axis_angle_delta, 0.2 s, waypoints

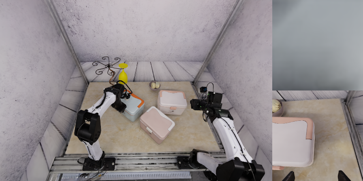R 329 -352 245, 76 -5 -65, -7 -100 0, 62. L 340 183 132, 11 -9 -99, -65 -76 -1, 43. Camera -121 75 900, 65 -2 -76, -2 -100 1

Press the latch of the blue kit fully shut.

right position: 0.0 0.0 0.0; rotation: -0.16 0.99 0.05 0.3; gripper: 6.2
left position: -0.3 -0.1 0.2; rotation: 0.48 0.86 0.18 3.1; gripper: 3.9
